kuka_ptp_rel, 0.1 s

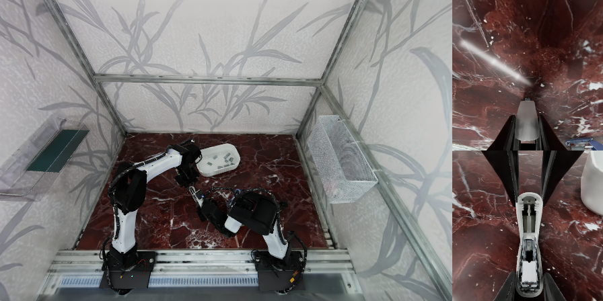R joints 61 116 33 52 20 10, 255 41 13, 69 55 -48, 63 -78 2, 28. L joints -30 119 92 -66 7 -69, 316 91 60, -11 -8 -99, 62 -78 -1, 26. Camera -130 -64 901, 63 -2 -78, -1 -100 3

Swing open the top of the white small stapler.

R: PTP_REL {A1 0.07, A2 0.02, A3 -0.03, A4 0.06, A5 0.14, A6 0.09}
R: GRIP(24.4)
L: PTP_REL {A1 0.06, A2 0.03, A3 0.07, A4 -0.03, A5 0.15, A6 0.04}
L: GRIP(22.2)
